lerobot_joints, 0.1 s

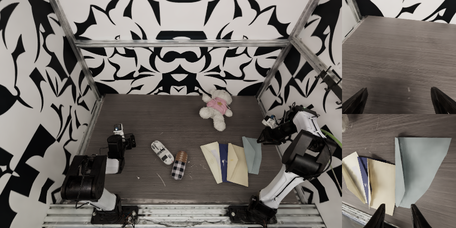R joints -29 110 90 -78 -20 -27, 315 -418 119, 6 37 -93, -7 -93 -37, 33. L joints 1 88 20 43 -4 -4, 375 319 74, 89 7 -45, 10 -99 3, 88. Camera -123 66 904, 62 -1 -78, 0 -100 1
{"right_j1.pos": -29.4, "right_j2.pos": 110.5, "right_j3.pos": 89.9, "right_j4.pos": -78.5, "right_j5.pos": -20.3, "right_j6.pos": -26.8, "right_grip.pos": 38, "left_j1.pos": 1.3, "left_j2.pos": 88.4, "left_j3.pos": 19.9, "left_j4.pos": 43.5, "left_j5.pos": -3.9, "left_j6.pos": -4.4, "left_grip.pos": 100}

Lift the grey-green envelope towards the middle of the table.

{"right_j1.pos": -29.6, "right_j2.pos": 111.0, "right_j3.pos": 90.5, "right_j4.pos": -81.3, "right_j5.pos": -21.1, "right_j6.pos": -27.2, "right_grip.pos": 36, "left_j1.pos": 1.3, "left_j2.pos": 88.4, "left_j3.pos": 19.9, "left_j4.pos": 43.5, "left_j5.pos": -3.9, "left_j6.pos": -4.4, "left_grip.pos": 100}
